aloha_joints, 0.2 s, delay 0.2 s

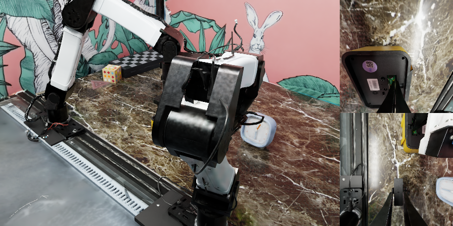R joints 18 55 41 -63 -22 -72, 147 -191 108, 8 41 -91, 100 1 10, 19. L joints -55 113 83 -59 2 32, 203 -7 52, -2 -4 -100, -100 -2 2, 2. Camera -406 -567 579, 62 59 -51, 69 -73 0
[-0.954, 1.973, 1.453, -1.025, 0.028, 0.560, 0.02, 0.308, 0.958, 0.712, -1.101, -0.376, -1.264, 0.20]

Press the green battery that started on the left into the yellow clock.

[-0.960, 2.012, 1.546, -1.085, 0.008, 0.556, 0.02, 0.308, 0.958, 0.712, -1.101, -0.376, -1.264, 0.18]
